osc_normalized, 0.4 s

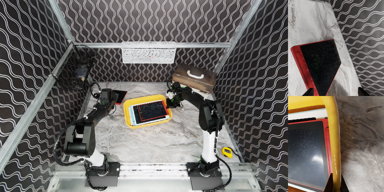R 423 -129 59, 11 31 -94, 19 -94 -29, 8. L 448 288 143, 79 0 -62, 57 -37 73, 78. Camera -119 58 882, 62 0 -78, 1 -100 0

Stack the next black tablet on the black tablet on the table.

[-0.005, 0.018, -0.032, -0.037, -0.011, 0.008, 1.00, -0.033, -0.533, 0.107, 0.223, 0.260, -0.561, -1.00]
